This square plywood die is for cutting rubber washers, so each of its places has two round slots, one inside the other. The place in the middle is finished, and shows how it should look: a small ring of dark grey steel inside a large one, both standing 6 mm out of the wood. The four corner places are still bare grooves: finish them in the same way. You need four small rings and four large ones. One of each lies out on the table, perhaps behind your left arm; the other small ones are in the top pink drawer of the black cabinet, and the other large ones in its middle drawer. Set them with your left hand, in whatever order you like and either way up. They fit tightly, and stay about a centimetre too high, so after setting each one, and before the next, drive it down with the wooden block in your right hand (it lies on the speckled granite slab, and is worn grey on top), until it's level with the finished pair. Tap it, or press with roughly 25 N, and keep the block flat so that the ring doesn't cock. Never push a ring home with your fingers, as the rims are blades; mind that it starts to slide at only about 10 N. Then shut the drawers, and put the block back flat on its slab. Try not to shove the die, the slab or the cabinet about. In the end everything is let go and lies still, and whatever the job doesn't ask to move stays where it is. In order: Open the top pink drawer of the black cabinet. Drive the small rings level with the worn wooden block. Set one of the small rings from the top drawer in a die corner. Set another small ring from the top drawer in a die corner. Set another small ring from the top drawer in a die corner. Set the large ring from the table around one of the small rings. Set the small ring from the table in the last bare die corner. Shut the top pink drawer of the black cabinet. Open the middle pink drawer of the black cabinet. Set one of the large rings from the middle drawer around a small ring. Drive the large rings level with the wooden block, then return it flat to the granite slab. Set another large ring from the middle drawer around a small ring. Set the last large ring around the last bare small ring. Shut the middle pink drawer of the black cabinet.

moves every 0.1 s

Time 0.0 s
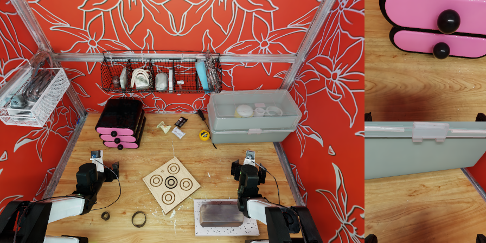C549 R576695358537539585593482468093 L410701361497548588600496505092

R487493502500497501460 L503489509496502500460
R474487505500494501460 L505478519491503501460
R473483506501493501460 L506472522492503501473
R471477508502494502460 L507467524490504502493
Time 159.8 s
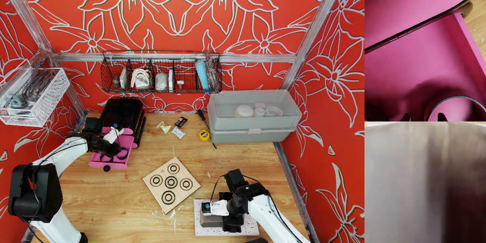C549 R539705303475597501500499600092 L420696377524588541587499451022

hold
hold
R500500500500500500460 L500501499500500500479
R500500500500500500460 L500501499500500500479
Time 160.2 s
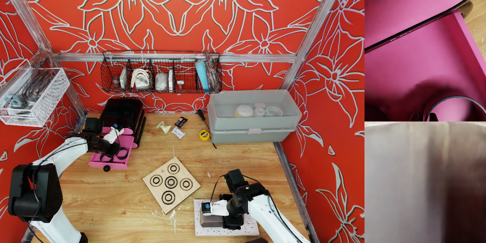C549 R539705303475597501500499600069 L421696377524588541587499451006

R500500500500500500460 L500500499500500500494
R500500500500500500460 L499500499
R500500500500500500460
R500500500500500500460
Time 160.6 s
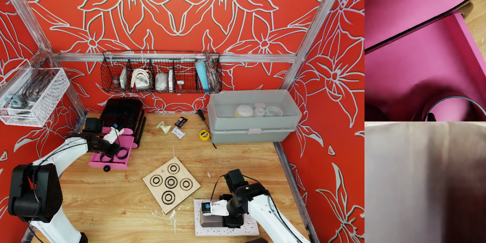C549 R539705303475597501500499600065 L421696377524588541587499451004

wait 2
L500488500
L500476500
R500487500 L500459500
R500473500 L501445500
R500464502 L515448495502501500497
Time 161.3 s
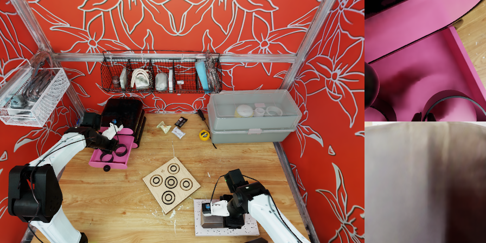C549 R540704302478597498500502600065 L421689378524588540587498451004

R498456507 L528458487502503500497
R494455514505500504490 L536469481500504500497
R493463517506504505490 L543478482500505500497
R494472515505508505490 L542483484501503500497
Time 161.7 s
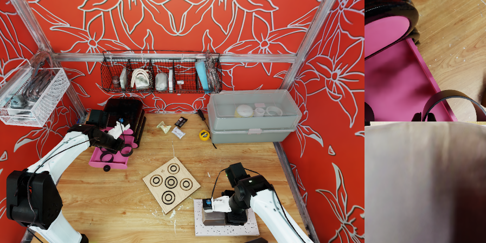C549 R540696303479598498501502600065 L432683373527589537583498445004

R495478513504512504490 L541485485503502500497
R495481513504511504490 L528485489503500500497
R494480517505513504490 L527489490503500500497
R493479520507515505490 L531492492504500499497
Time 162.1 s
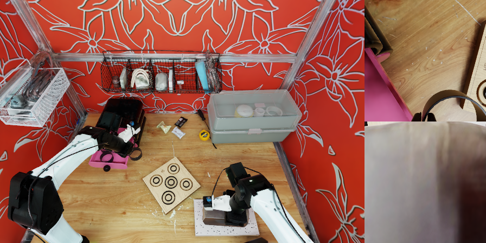C549 R541695302480598497511505599065 L442684368528590535581498441004

R493479522508518505490 L537495489504501499497
R493480521508514505490 L530492493505501499497
R493480523509515505490 L530490495506501498497
R493480525510516505490 L531491496506501498497
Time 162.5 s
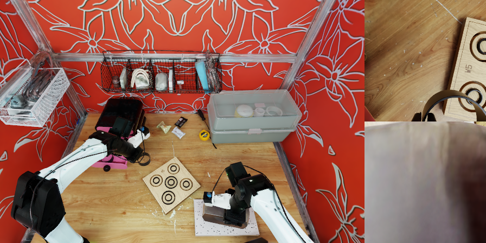C549 R541695303482598498524506597065 L452687364529590533578498438004

R493479528510519505490 L538495493506502498497
R493479526511514505490 L531493494505502498497
R493479528511515505490 L531496495505501498497
R493480529511516505490 L532499496504501498497
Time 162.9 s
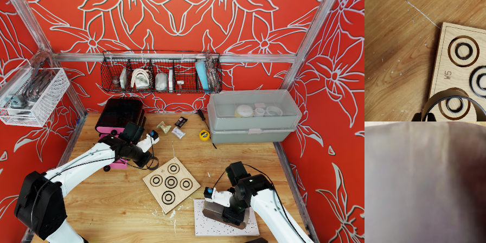C549 R542695304483599500538506592065 L462688360531589533575498434004

R493479531511518505490 L539503493504502499497
R492479529512514505490 L532502495503501499497
R492480531512515505490 L531506495502501499497
R493480532512516505490 L532508495502501499497
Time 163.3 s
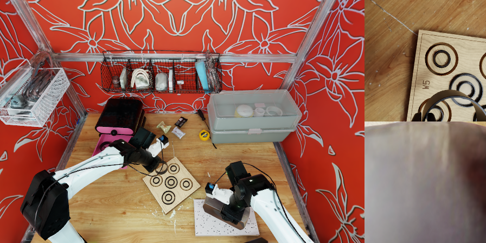C549 R542695306484599503551506586065 L472690356533589532572499430004

R493480534512518505490 L538511494502501499497
R493480532512514505490 L532507495
R492480533512515504490 L533506495503501498497
R493480534512516504490 L535504496504501498497
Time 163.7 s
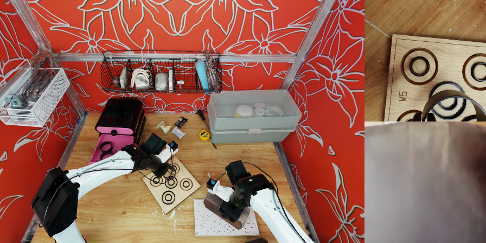C549 R543695307486599504563505578065 L482695352533589530569499427004

R493480536513518504490 L542506495504502498497
R492479535513514504490 L534503497503501498497
R492478537514516504490 L534501499503501497497
R492478538514517504490 L533496502505501496497
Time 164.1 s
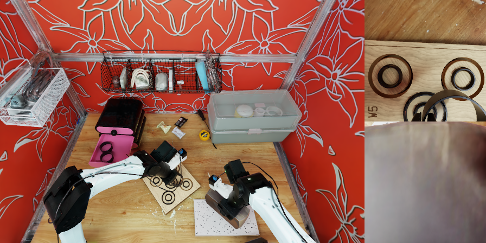C549 R543696309489599506573504568065 L490701347534590527565498424004

R492478538514517504490 L533495504505501496497
R493478538514516504490 L529500502505500497497
R493477537515514504490 L523502504504499497497
R492477536515512504490 L518503506504498497497
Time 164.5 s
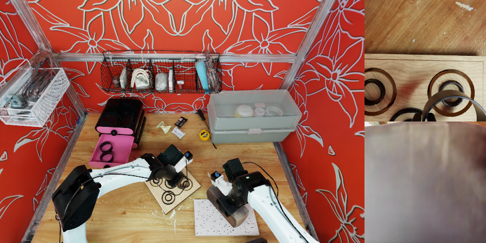C549 R544696311491599507582503557065 L496704346535590527564499423004

R492477535515508504490 L515499507504498497497
R492477533515505504490 L512500506504498497497
R492476532515503504490 L511500505503498497497
R492476532515502504490 L509503504503498498497
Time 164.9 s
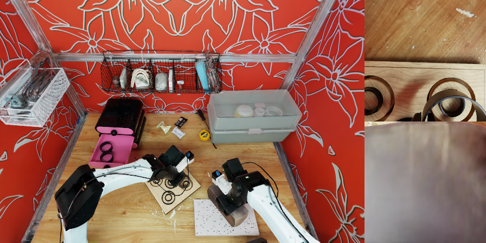C549 R544696312492599508585503553065 L498705347536589529564499423004

R492476532515502504490 L507507502
R492478530514501504490 L506509501
R494484523511501503490 L507508501
R496491514507500502490 L507504502
